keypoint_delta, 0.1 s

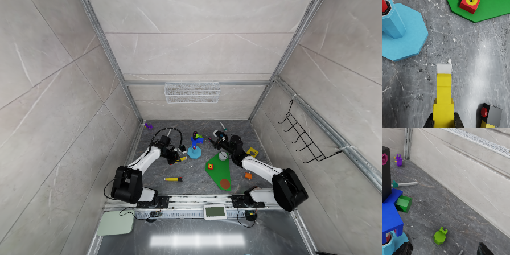R 157 675 489, -62 19 76, 70 -29 65, 67. L -84 790 367, 59 81 6, 26 -12 -96, 17. Camera 910, 0 76 65, 100 0 0

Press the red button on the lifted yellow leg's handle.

R488498485478492463456462480 L498480495519484530521485495
